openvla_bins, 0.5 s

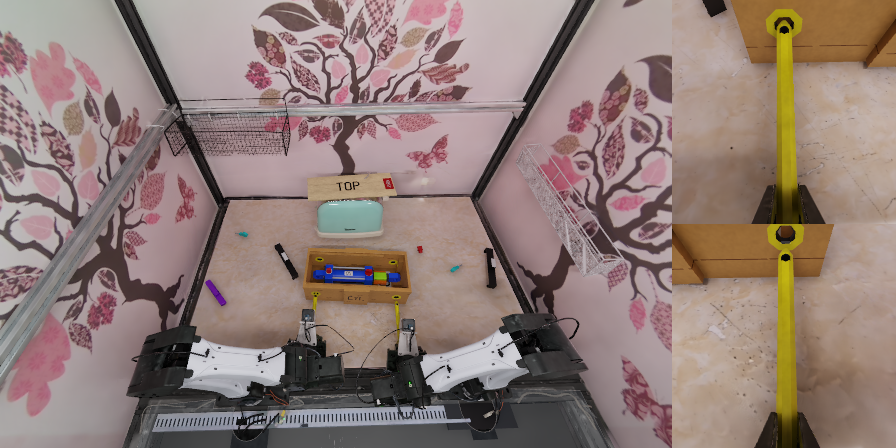R 188 353 786, 4 -9 99, 100 4 -4, 12. L -74 332 800, 4 -10 99, 100 4 -4, 12. Camera 888, -1 -64 -77

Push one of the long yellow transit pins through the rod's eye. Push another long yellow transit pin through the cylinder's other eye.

128 129 127 128 128 128 0 128 126 130 128 128 128 1
